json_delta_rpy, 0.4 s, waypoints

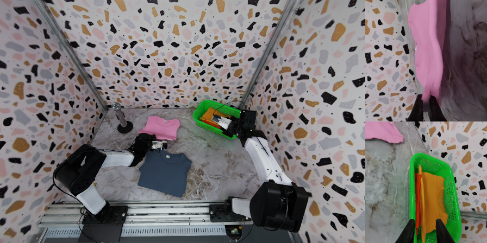R 403 -299 234, 76 28 -59, 64 -46 61, 25. L 414 113 79, 86 -20 -48, -46 14 -88, 9. Camera -56 -59 798, 64 -2 -77, -1 -100 1

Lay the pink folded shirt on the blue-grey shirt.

{"right": {"position": {"x": 0.1, "y": -0.2, "z": -0.1}, "grip": 0.28}, "left": {"position": {"x": 10.2, "y": -6.1, "z": 55.0}, "rotation": {"roll": -3.7, "pitch": -11.7, "yaw": 0.0}, "grip": 0.00}}
